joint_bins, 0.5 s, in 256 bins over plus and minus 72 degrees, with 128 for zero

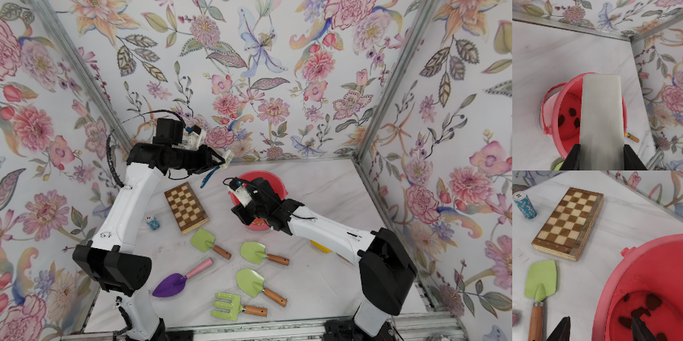R joints 43 101 77 -14 -4 -3, 365 48 185, 53 59 -60, 74 -67 0, 49. L joints -13 111 127 -62 33 -25, 444 104 328, 44 -65 -61, -21 -74 64, 33. Camera -58 -13 822, 68 -1 -73, -5 -100 -3

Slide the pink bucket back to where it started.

128 128 128 128 128 128 86 128 128 128 128 128 128 0
